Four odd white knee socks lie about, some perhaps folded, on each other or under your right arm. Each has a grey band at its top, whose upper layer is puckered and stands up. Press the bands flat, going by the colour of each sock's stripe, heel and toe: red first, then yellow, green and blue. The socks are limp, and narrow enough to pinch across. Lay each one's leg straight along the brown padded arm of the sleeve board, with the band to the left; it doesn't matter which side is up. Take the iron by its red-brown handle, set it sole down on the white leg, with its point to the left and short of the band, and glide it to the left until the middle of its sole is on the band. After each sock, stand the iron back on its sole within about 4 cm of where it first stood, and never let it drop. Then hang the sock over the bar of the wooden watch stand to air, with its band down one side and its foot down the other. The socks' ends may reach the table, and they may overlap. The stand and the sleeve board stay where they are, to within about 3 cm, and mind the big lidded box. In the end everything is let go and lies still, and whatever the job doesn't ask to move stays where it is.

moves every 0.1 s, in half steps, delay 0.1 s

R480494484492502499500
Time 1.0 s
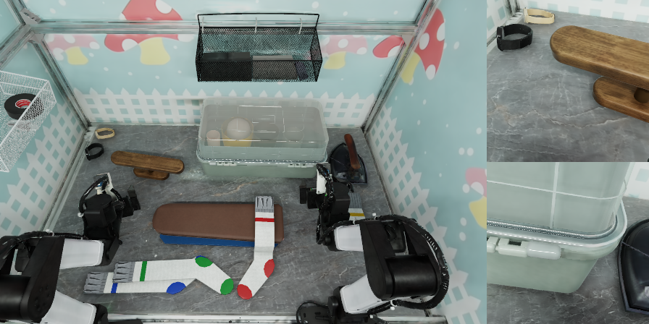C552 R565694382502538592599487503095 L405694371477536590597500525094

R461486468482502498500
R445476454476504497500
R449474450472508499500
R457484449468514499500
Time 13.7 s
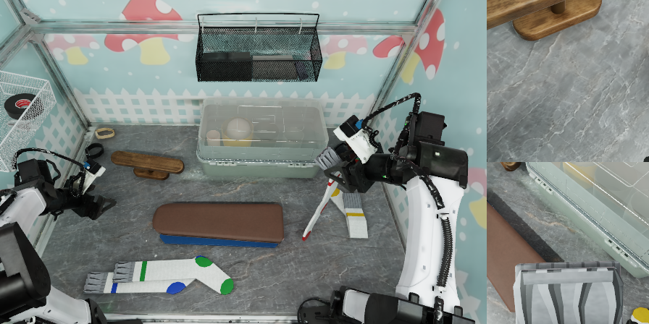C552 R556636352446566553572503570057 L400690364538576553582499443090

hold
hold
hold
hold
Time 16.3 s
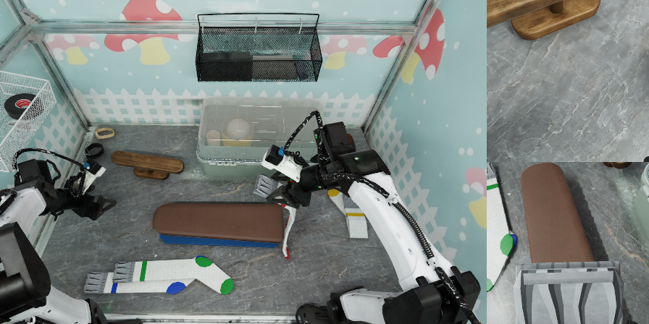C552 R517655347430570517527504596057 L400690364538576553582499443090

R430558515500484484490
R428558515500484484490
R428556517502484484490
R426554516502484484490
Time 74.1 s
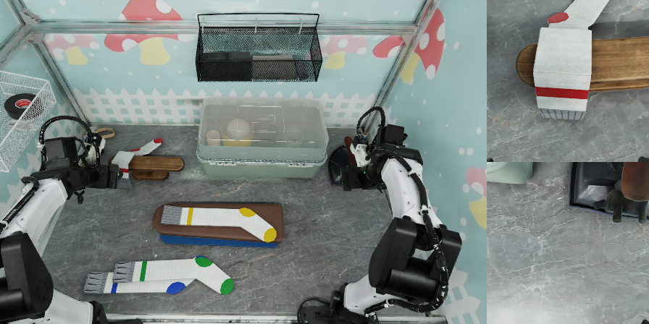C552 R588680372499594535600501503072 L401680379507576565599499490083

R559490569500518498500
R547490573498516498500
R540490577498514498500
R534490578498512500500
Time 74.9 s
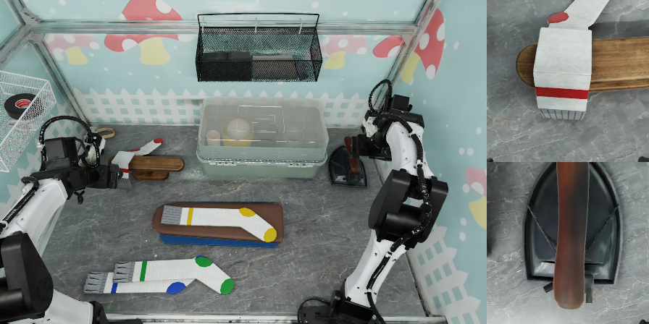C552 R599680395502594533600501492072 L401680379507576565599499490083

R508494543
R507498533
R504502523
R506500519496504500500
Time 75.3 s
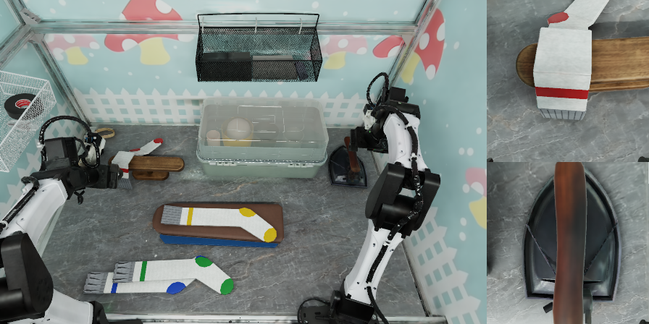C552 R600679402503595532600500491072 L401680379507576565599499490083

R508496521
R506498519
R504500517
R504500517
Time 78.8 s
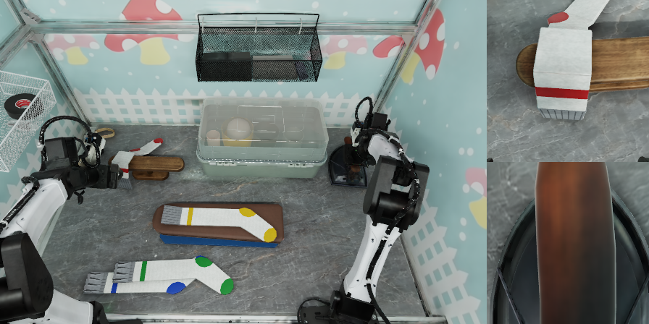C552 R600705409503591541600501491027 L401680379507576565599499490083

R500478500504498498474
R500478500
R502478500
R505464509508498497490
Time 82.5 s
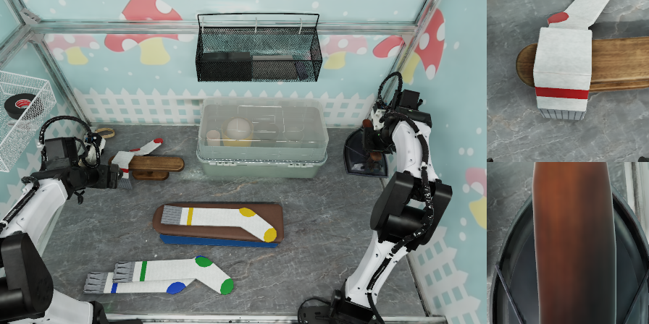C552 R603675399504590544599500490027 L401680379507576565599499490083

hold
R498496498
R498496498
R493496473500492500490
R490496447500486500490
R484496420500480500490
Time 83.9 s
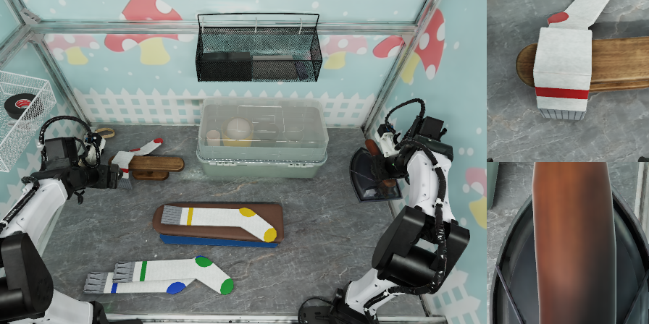C552 R602672374499588547599495511027 L401680379507576565599499490083

R397520407493448513490
R384520421492446515490
R377520431492444517490
R367520444490444517490
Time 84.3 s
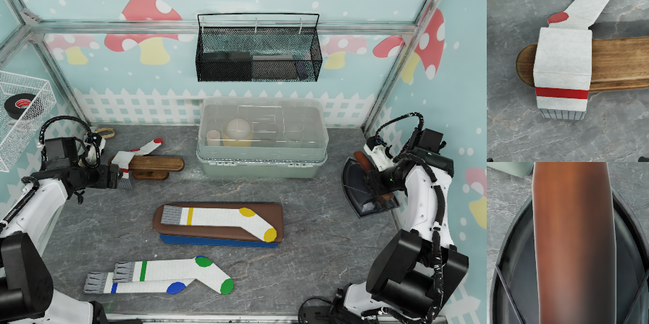C552 R592671363492589545594492533027 L401680379507576565599499490083

R360524451490444521490
R362526451488446521490
R367528450486448521490
R371530446484450520490
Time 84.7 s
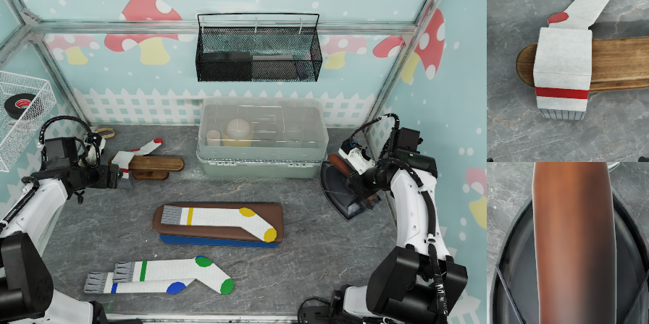C552 R578670362483588544585490552027 L401680379507576565599499490083

R373530442482452518490
R376530441482452518490
R376530439480452518490
R380530437478452518490
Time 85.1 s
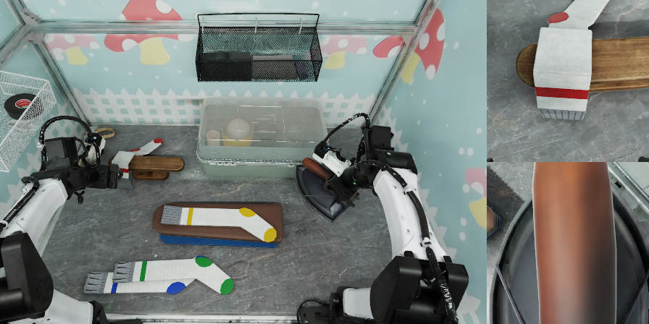C552 R562670362474588539571490570027 L401680379507576565599499490083

R384530437478454516490
R386530438476454516490
R388530440476454514490
R391530442474454513490
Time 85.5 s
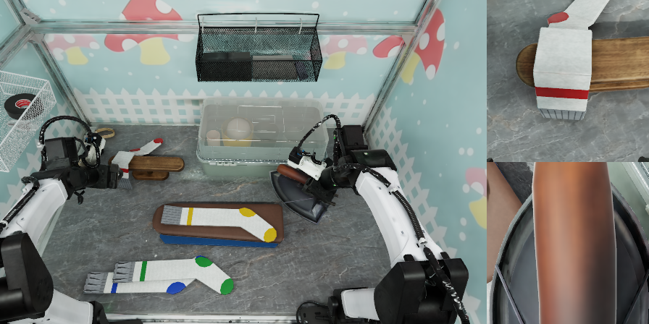C552 R546670359466588533554490583027 L401680379507576565599499490083

R393530446475452511490
R394526453475452509490
R394518457479452510490
R396512457479454510490
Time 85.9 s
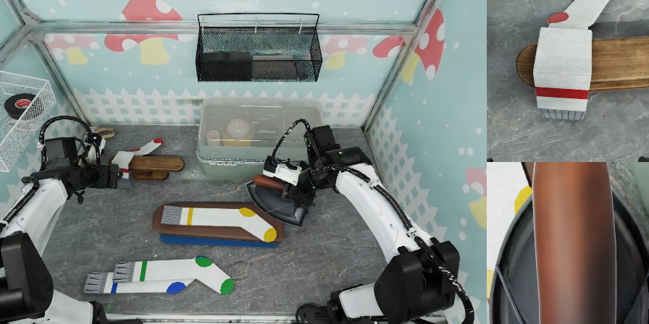C552 R531672355461589522535492593027 L401680379507576565599499490083

R396512455479454510490
R398516455477458510490
R398520453477462508490
R400522453475470507490
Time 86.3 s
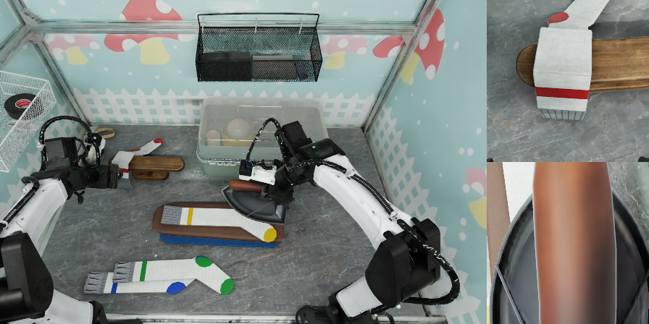C552 R516672355457589515516491598027 L401680379507576565599499490083

R402520457477478506490
R403520462477486506490
R407522468477494506490
R434536473479498504490
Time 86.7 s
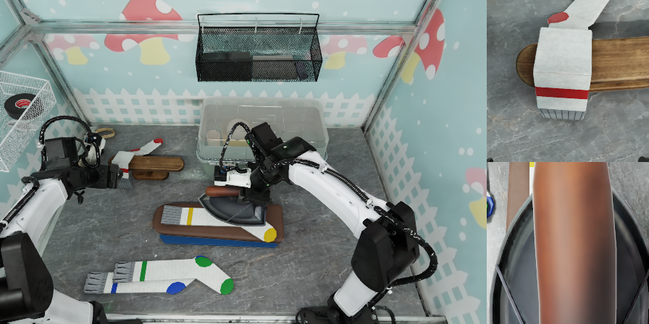C552 R500673353455589509505493600027 L401680379507576565599499490083

R460548476479500504490
R491558475478502498490
R509568471477502494490
R522580462473500487490
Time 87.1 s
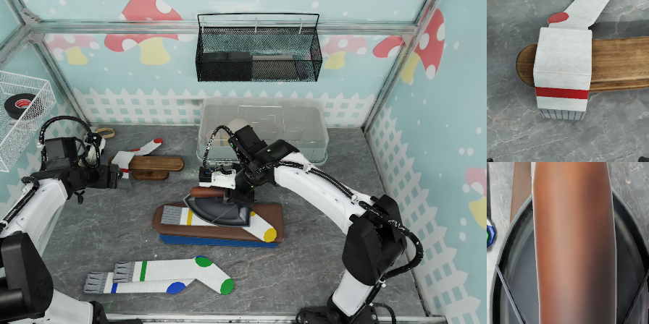C552 R492674353452587509505492600027 L401680379507576565599499490083

R533590455468500479490
R541592450467500474490
R546590449467502472490
R530582447467502474490
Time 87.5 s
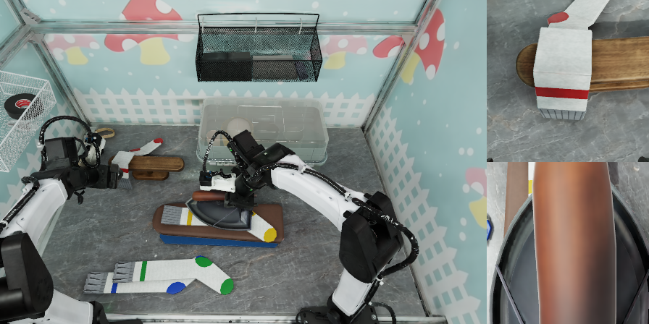C552 R493680353455589507506495600027 L401680379507576565599499490083

R512574447468500477490
R493566451470500481490
R479554452471498485490
R467548452473498487490
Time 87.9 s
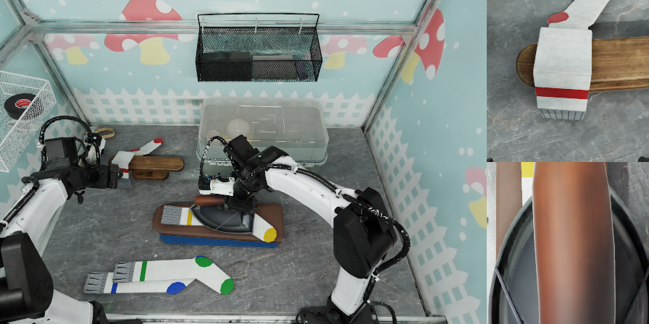C552 R492685353460592506508497600027 L401680379507576565599499490083

R457548453473498485490
R452550455474498483490
R450552457476498481490
R450556461476498479490
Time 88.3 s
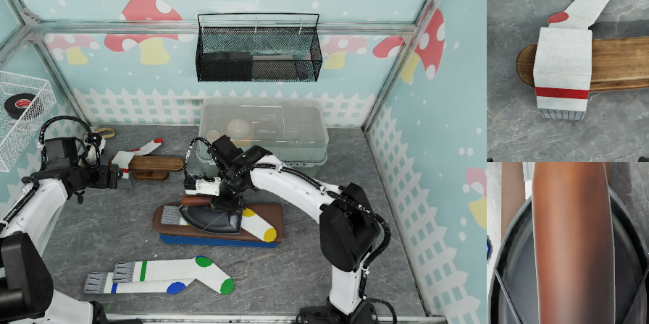C552 R481685353460591504507498600027 L401680379507576565599499490083

R450558461476498477490
R452560459474498475490
R454562459477500473490
R462562458477500473490
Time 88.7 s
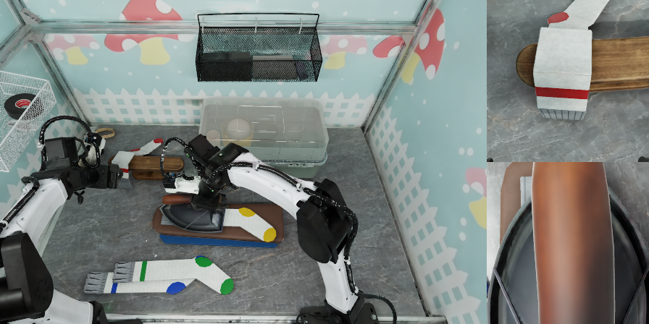C552 R469685354460592504506498600027 L401680379507576565599499490083

R474566457477500471490
R490566457477500469490
R503568456477500469490
R511570455477500469490
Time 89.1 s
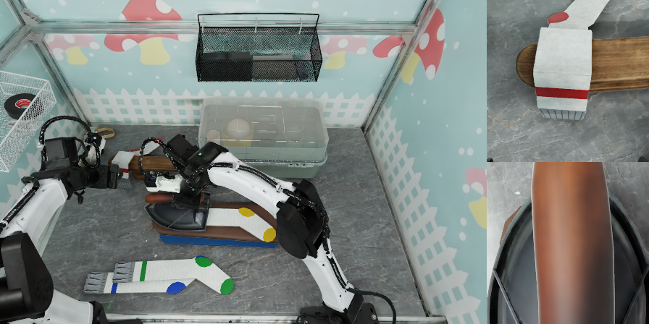C552 R458685355460591504506498600027 L401680379507576565599499490083

R515570455477498467490
R517552458480498478490
R516534459483496486490
R516514463486496497490
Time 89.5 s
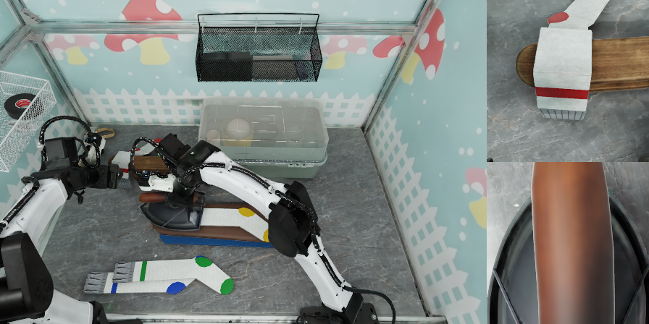C552 R454685355460592504507498600027 L401680379507576565599499490083

R509492469491494505490
R517470472493496509490
R525446472493494511490
R537430472493494511490
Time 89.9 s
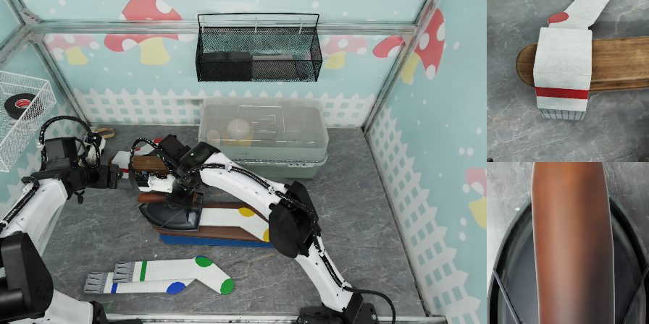C552 R454685355459591505507498600027 L401680379507576565599499490083

R548412467491494509490
R548414467493494507490
R546424467493494505490
R538438464494494503490
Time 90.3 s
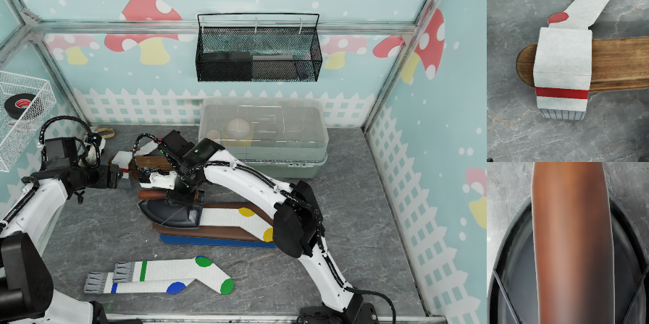C552 R455681355456590505507498600027 L401680379507576565599499490083

R530450463492492503490
R528456461492492503490
R528456463492492503490
R524456464492494503490
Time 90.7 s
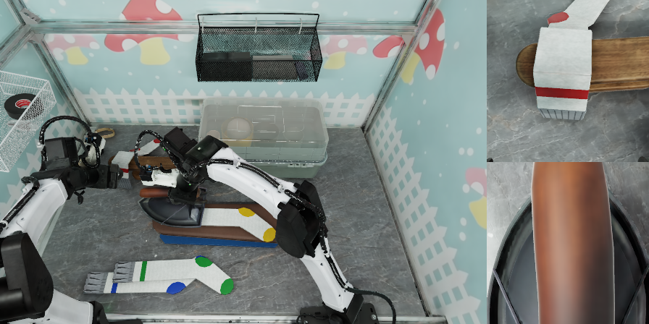C552 R456679355456590504507499600027 L401680379507576565599499490083

R521464470494496503490
R514480479496498502490
R507502491
R502520498
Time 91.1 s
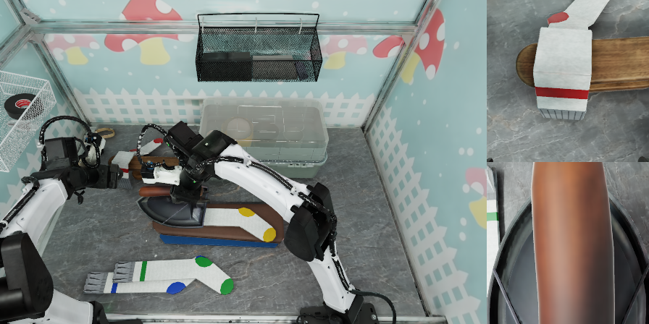C552 R459670351453588502504500600027 L401680379507576565599499490083

R500530504497500494490
R497528506
R495522508
R493520507
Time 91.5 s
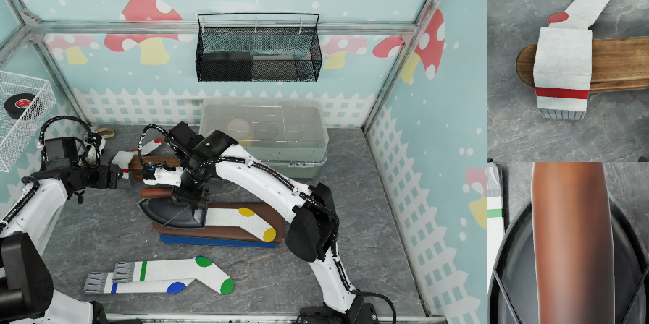C552 R460671350454589501504501600027 L401680379507576565599499490083

R495520508
R521520506
R548520505
R576516502
R597488496502504500490
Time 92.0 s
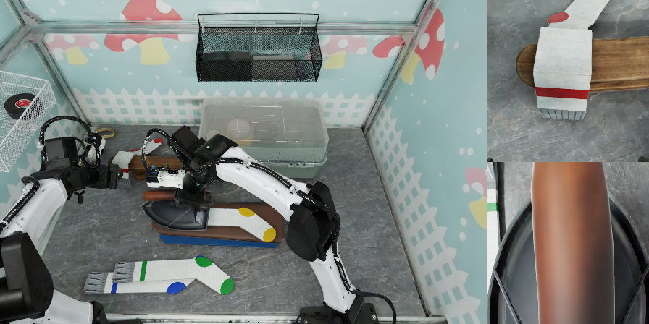C552 R464680351458591498504504600027 L401680379507576565599499490083

R601450493505502507490
R591424492511500513490
R582424488512498515490
R580442482509496513490
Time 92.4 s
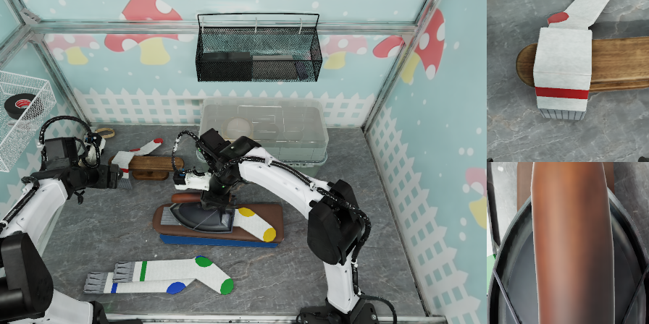C552 R480679352460592500508504600027 L401680379507576565599499490083

R583468475501494508490
R588488471498494504490
R590496471496496502490
R589492473
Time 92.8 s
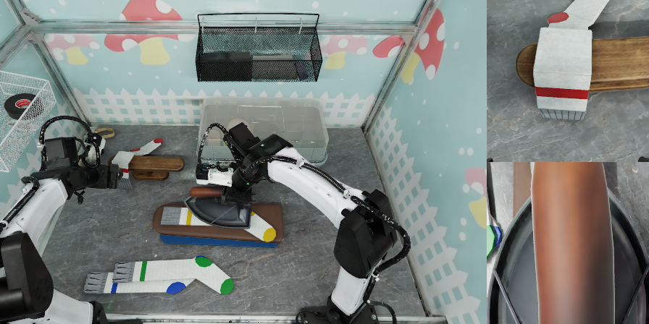C552 R495676352457590504510500600027 L401680379507576565599499490083

R587484475496500504490
R585482473495502506490
R586486469493506505490
R586492465492510503490
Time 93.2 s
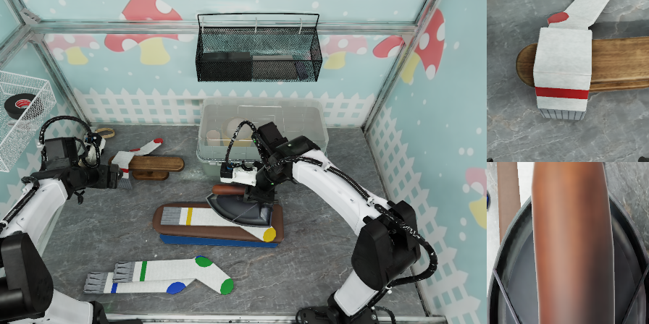C552 R508674354457590509514497599027 L401680379507576565599499490083

R584498467488516503490
R584500469486520503490
R581502472485526504490
R581502474487528505490
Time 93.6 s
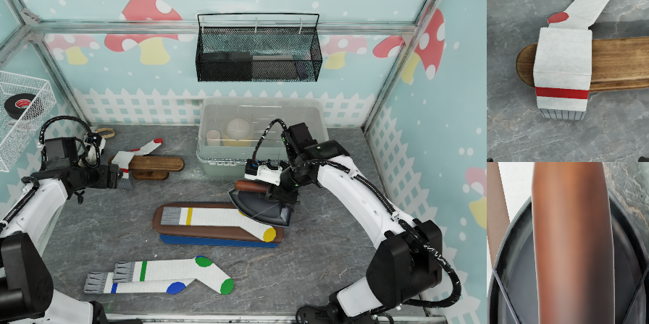C552 R523673355458590516527496596027 L401680379507576565599499490083

R579504476487530507490
R577504478487532507490
R575506480485532506490
R573508479485534506490
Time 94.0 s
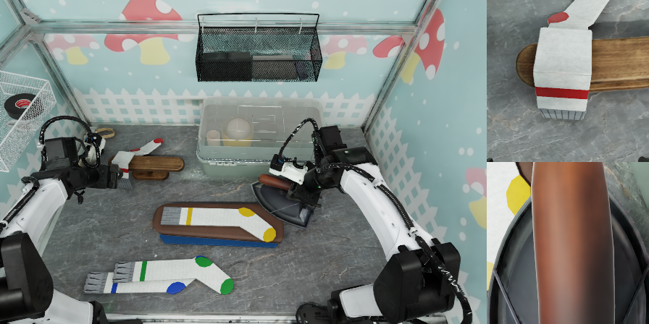C552 R540672356462589525546494588027 L401680379507576565599499490083

R573508479485534508490
R573510479485534508490
R572510481487536509490
R570510483487534511490
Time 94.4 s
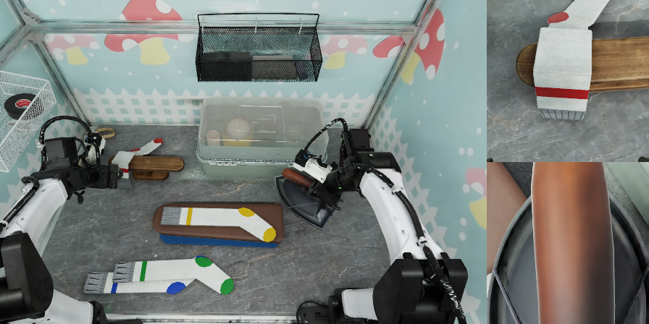C552 R553672357467589532561494579027 L401680379507576565599499490083

R568512485487534511490
R568510489489534511490
R565510491489534511490
R565512493491536513490
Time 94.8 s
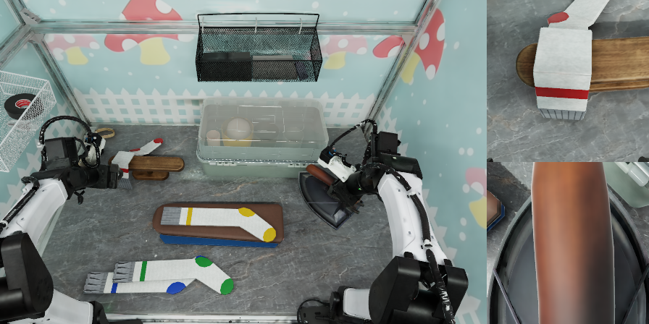C552 R570672358475589538578495563027 L401680379507576565599499490083

R567512497491536513490
R570512503491536513490
R569514515493538511490
R569516529493538511490
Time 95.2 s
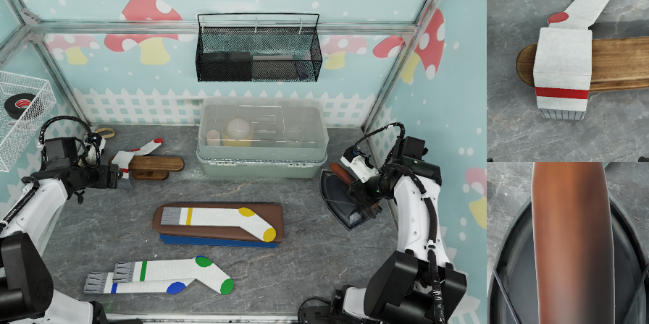C552 R581673357482589541588496548027 L401680379507576565599499490083

R567514549495538510490
R570510564497540508490
R566506579500540504490 L517500492496514500500
R563504587502540502490 L534502481490530501500
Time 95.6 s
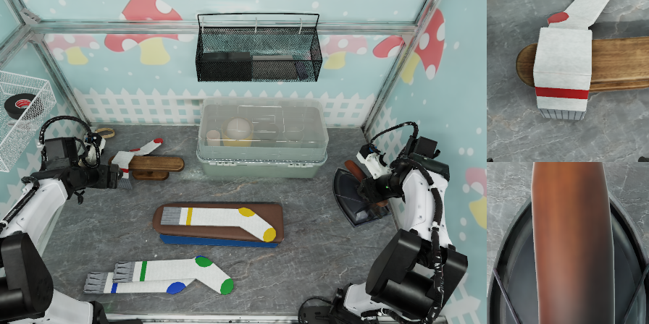C552 R591676362485590541595501532027 L402680379508576565599499489083

R552506594500540500490 L551502473486544503500
R544510597500538500490 L562498468484552502500
R536512598498536498490 L566496467485556504500
R526512601500532498490 L572498463483560504500
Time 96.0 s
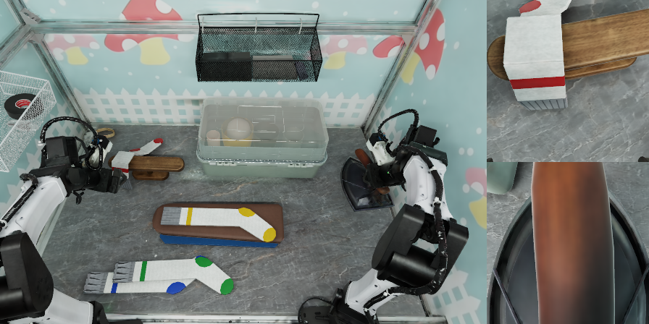C552 R598679374492590543599502515027 L406681376517579558596499473083

R523510603500532498490 L573502459483562506500
R525506605500532496490 L571502459481562506500
R531506606503532494490 L571502455483562508500
R533508604503532492490 L571500455483562508500
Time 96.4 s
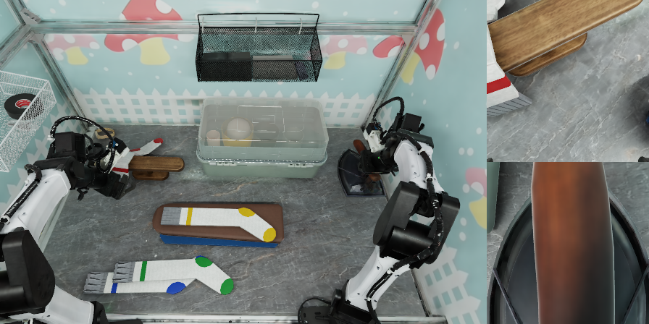C552 R599683388494591541600505504027 L416681371528584546585500448083

R532516598503528490490 L569500453483562508500
R531526592503524490490 L567500453483560508500
R527538583503520490490 L566500451485560510500
R524546579503516490490 L566500449485560510500
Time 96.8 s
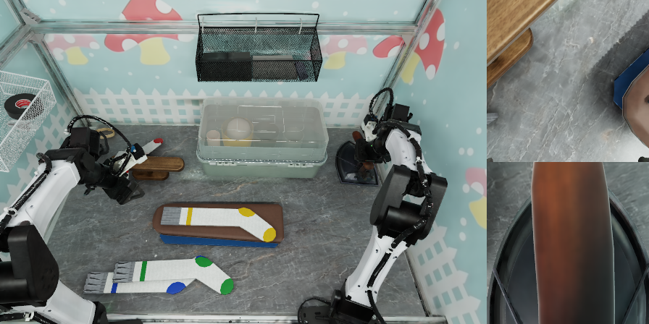C552 R601689401497591541600505495027 L425682367534588531567500426083

R524546563503512488490 L564500448487560513500
R521540548505510486490 L560500450486558515500
R521526534505510486490 L556500450488558517500
R520516524505510486490 L552500449488556517500
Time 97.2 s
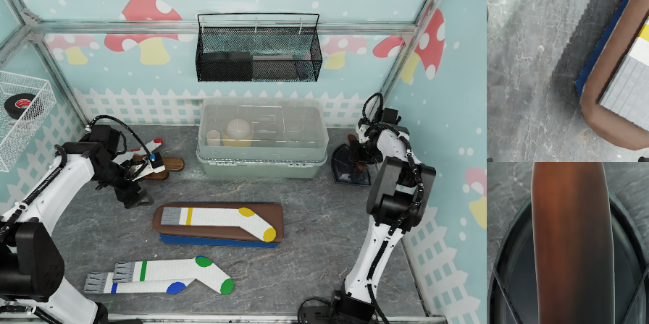C552 R602700408497592539600506493027 L436682362536591518543501410083

R518508520505510486490 L532500459489540513500
R515516510501508488490 L526500463491536513500
R512524501495508489490 L524500466491534513500
R509530495493508491490 L526500467491534513500
